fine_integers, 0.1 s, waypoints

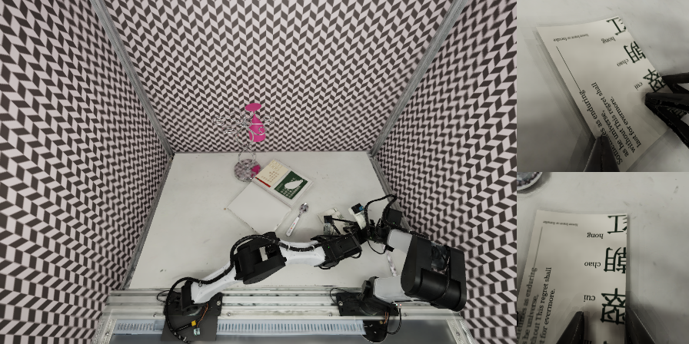R 278 -314 19, 55 40 -73, 49 -86 -11, 32. L 235 -236 14, 64 -35 -68, -12 -93 36, 0. Camera -108 61 881, 63 1 -78, 0 -100 -1
27836,-31417,1866,-26110,-6344,-9728,3246,23516,-23601,1427,25746,194,9729,0

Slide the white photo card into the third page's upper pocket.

27826,-30205,4601,-25381,-6558,-10097,3166,23659,-23278,747,25932,151,9493,0
